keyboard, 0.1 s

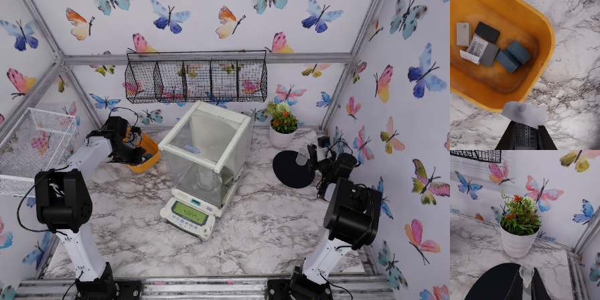R 335 710 593, -25 13 96, 95 -16 26, 11. L -360 767 573, 10 93 36, 98 -3 -19, 23. Camera 885, 0 77 63, 100 0 0

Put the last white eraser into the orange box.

R> d1 f4 w1 x11 L> a13 f5 w20 i1 e2 j3 x10
